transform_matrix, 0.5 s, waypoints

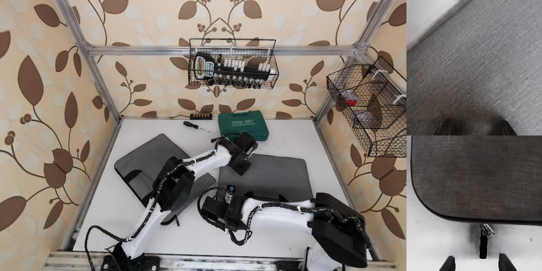R 169 -44 42, 34 -3 -94, -7 -100 1, 39. L 395 -108 47, 29 -30 -91, -72 -69 0, 41. Camera -100 30 853, 64 4 -76, 3 -100 -2
right matrix: 0.938 -0.066 0.340 0.169 -0.060 -0.998 -0.029 -0.044 0.341 0.007 -0.940 0.042; gripper: 0.039
left matrix: 0.629 -0.722 0.289 0.395 -0.657 -0.692 -0.299 -0.108 0.415 -0.002 -0.910 0.047; gripper: 0.041

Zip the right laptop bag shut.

right matrix: 0.930 -0.102 0.354 0.174 -0.092 -0.995 -0.045 -0.051 0.357 0.009 -0.934 0.023; gripper: 0.038
left matrix: 0.644 -0.721 0.255 0.381 -0.668 -0.693 -0.271 -0.094 0.372 0.004 -0.928 0.024; gripper: 0.040
